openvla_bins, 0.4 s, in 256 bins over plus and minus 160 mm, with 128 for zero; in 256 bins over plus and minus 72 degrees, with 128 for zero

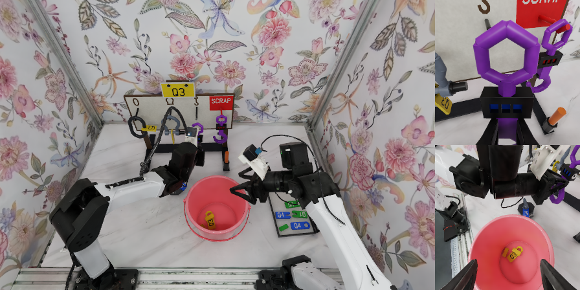R 64 112 670, -83 11 54, 42 -51 75, 69. L -81 -2 873, 20 -52 83, 98 17 -12, 20. Camera 880, 1 -64 -77

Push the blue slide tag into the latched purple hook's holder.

128 127 127 128 128 128 189 130 129 137 130 120 122 0
